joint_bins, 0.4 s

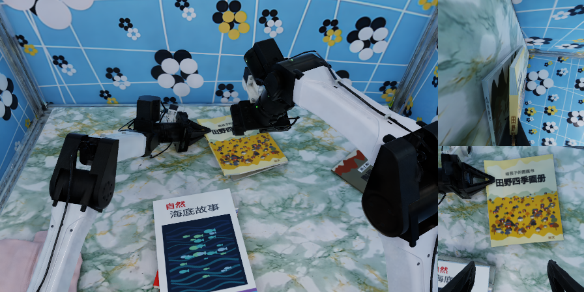R joints 27 121 116 -58 -1 13, 461 -72 173, 40 21 -89, 25 -96 -11, 78. L joints -11 158 118 13 55 -69, 599 39 30, 32 -91 -27, 12 -25 96, 4. Camera -101 12 716, 68 -1 -73, -1 -100 0

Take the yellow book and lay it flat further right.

128 128 128 128 128 128 213 128 129 129 127 128 128 0
